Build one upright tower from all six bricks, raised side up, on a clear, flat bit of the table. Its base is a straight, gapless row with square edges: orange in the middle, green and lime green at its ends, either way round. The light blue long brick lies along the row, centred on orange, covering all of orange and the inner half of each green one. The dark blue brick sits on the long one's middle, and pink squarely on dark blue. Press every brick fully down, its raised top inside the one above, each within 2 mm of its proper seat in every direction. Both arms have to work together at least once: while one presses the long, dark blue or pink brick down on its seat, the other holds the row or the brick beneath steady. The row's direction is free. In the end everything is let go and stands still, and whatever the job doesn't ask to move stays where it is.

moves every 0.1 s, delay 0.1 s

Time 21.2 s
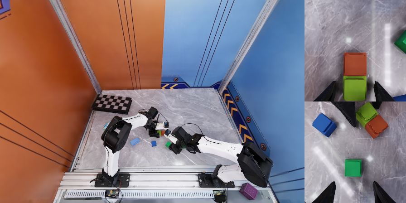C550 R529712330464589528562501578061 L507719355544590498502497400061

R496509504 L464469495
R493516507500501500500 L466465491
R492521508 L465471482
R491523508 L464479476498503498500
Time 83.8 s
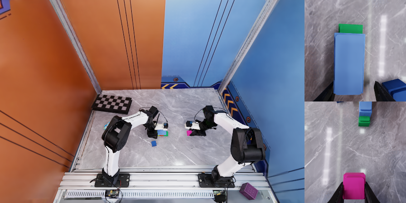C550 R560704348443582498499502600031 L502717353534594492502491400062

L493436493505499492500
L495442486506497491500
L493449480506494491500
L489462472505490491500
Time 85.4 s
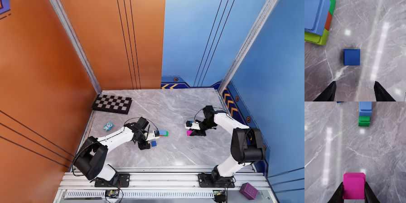C550 R560704348443582498499502600031 L489712332538592504523494403062

L516493510506501493500
L516493510506501493500
L514493509506501493500
L513490508506501493500
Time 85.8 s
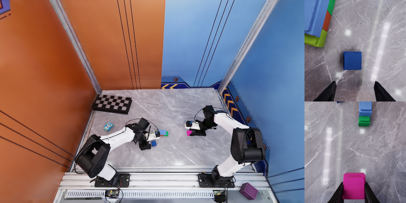C550 R560704348443582498499502600031 L490713332538592504523495403062

L512488508506501493500
L512486508506501493500
L512487507505501493500
L511487506505501493500
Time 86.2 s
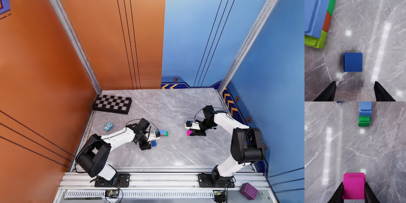C550 R560704348443582498499502600031 L491714333539592505523495403062

L511487506505501493500
L510487505504501494500
L509488503503501495500
L507490502502501495500
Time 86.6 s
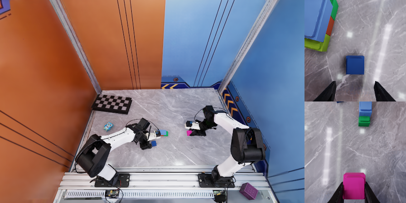C550 R560704348443582498499502600031 L492713334541591507523497403062

L505492502502500496500
L503495501
L501498500
hold
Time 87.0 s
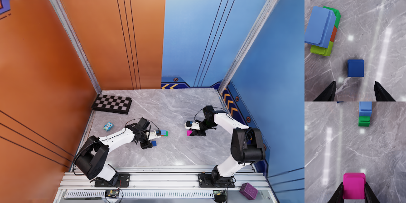C550 R560704348443582498499502600031 L494711335544589509523499403062

L499502499
L499502499
L499502499
L499501499
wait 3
L501503500
L502506501
L505511501
L506515502
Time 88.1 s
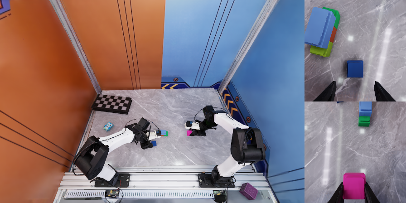C550 R560704348443582498499502600031 L494711334545589509523499403062

L507517503
L505515503
L505512504
L504511504
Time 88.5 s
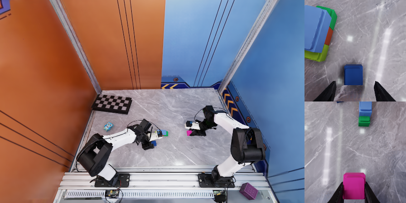C550 R560704348443582498499502600031 L496714334545589509522498403062

L504513504
L502513504
L501512503
L501511503
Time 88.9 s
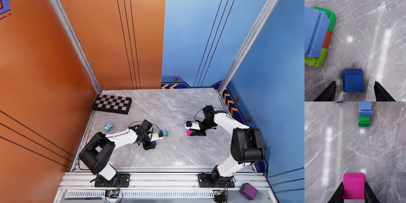C550 R560704348443582498499502600031 L498716335546588509522498403062

L500509503
L499509502
L498507502
L498507502
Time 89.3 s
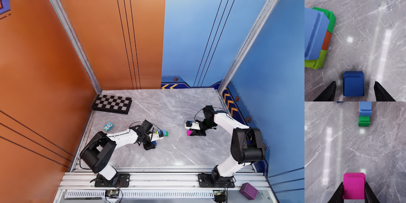C550 R560704348443582498499502600031 L498717335546588509522498403062

L498507502
L498507502
L498506502
L498503502
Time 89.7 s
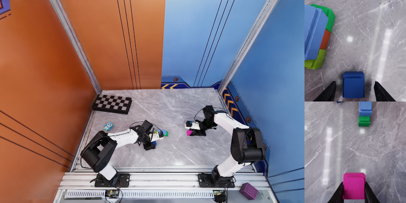C550 R560704348443582498499502600031 L498718335545589508523498403062

L499501502
hold
hold
hold
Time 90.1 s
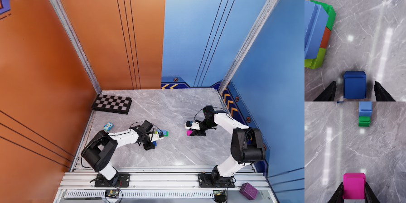C550 R560704348443582498499502600031 L498719335544589509523498403062

hold
L500500500501501500460
L500499500501501500460
L500499500500501500475
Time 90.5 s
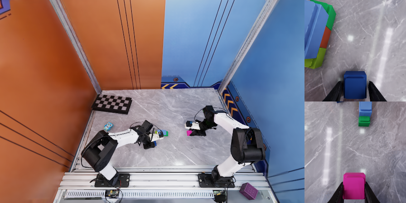C550 R560704348443582498499502600031 L498719335544589509523499403031

L500500500500500500489
L500500500500500500489
L500500500500500500489
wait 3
L500499500
L500492500
L500484500
L500471503500502500490
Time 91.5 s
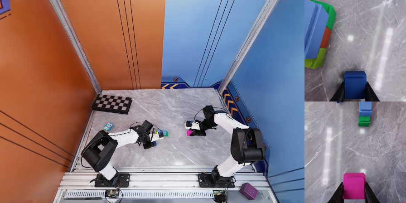C550 R560704348443582498499502600031 L498719335544590509523498403031

L501458506
L500455517501507498490
L497460522500510499490
L492470527498514500490
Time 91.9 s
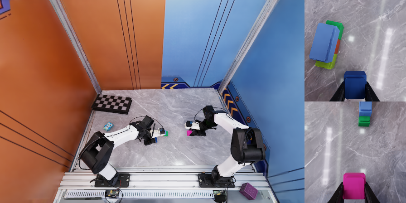C550 R560704348443582498499502600031 L499708340545589510520501402031

L491480526496517502490
L492491512494515502490
L498495507494514501490
L503496505494513500490
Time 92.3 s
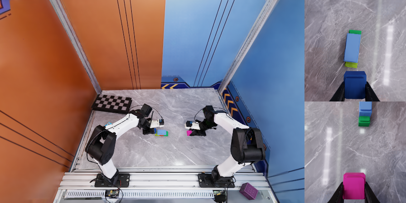C550 R560704348443582498499502600031 L498702351544590506509502400031

L511500506495510499490
L512503503496506498490
L512505497496503498490
L512504496497502498490
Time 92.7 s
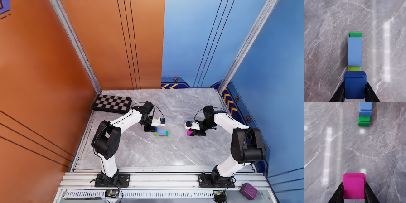C550 R560704348443582498499502600031 L500703354543590500500500400031

L514502498498502498490
L515500499499501497490
L514499501499500497490
L513499502499499497490
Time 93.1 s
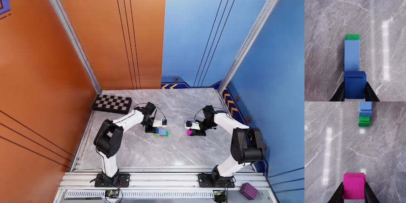C550 R560704348443582498499502600031 L503705353543590498498499400031

L511499502
L510499502
L509498501
L508497501
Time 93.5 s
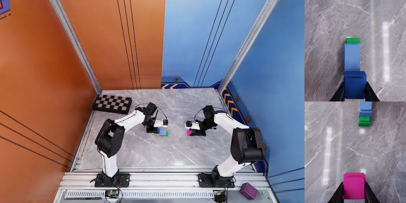C550 R560704348443582498499502600031 L504706353543590498498499400031

L507497501
L505497501
L505497501
L505497501
L505497501
L504497500
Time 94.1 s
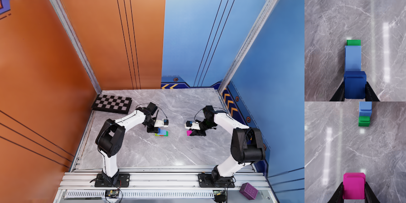C550 R560704348443582498499502600031 L505706354543590498499499400031

L503498498
L502499498
L501499498
hold
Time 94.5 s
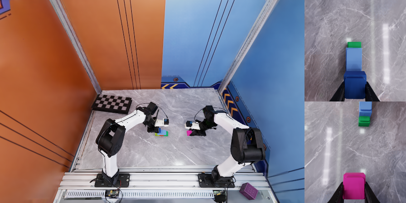C550 R560704348443582498499502600031 L506705354545590498499498400031

hold
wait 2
L501501499
L503502498499501501490
L507503497
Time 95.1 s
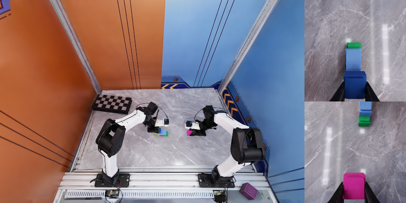C550 R560704348443582498499502600031 L507705354545589497499498400031

L508504496498501501490
L506504496
L505503499
L505502501
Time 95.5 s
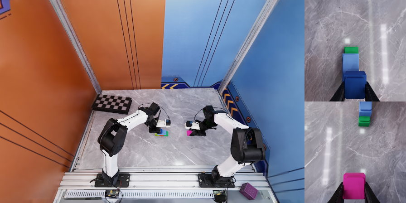C550 R560704348443582498499502600031 L509706353544590496497496400031

L506502503501499500490
L506503503
L504503504502499501490
L504502505503499501490
